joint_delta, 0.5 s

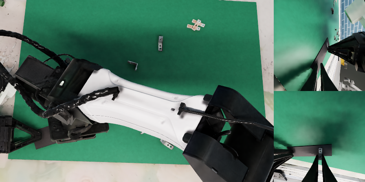R joints 59 121 89 -56 -3 49, 201 46 24, -3 6 -100, 17 -98 -7, 7. L joints -9 88 19 3 56 -14, 195 131 19, 7 -85 -52, -18 -52 83, 7. Camera 1 -3 854, 32 -8 -94, -4 -100 7

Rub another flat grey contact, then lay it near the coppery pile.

R566597655455493563493 L498509488477448495501
